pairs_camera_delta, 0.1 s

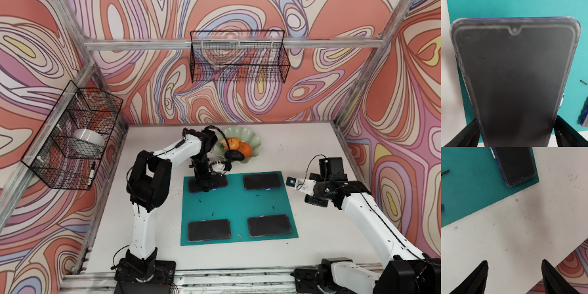R 336 160 842, -1 17 99, 28 -95 16, 59. L -63 147 943, 10 72 68, 15 67 -73, 76. Camera 888, -1 -62 -78

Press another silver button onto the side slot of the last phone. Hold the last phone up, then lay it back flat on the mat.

R: position x=+10 y=+14 z=+3 rotation rx=-2.4 ry=+0.6 rz=+3.3 grip=+1 | L: position x=-7 y=-3 z=+27 rotation rx=+8.1 ry=-0.7 rz=+7.5 grip=-18
